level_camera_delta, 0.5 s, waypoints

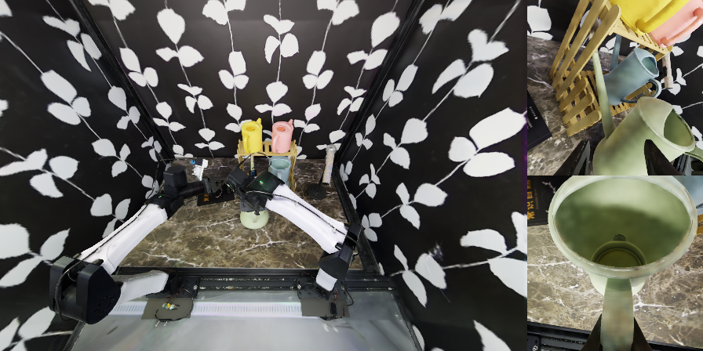R -33 553 311, -9 92 39, 99 5 11, 18. L -183 548 420, 72 35 59, 65 -63 -42, 50. Camera 799, 1 77 64, 100 -1 0

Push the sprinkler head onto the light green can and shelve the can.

R505495504504502498482 L500501499500500500501
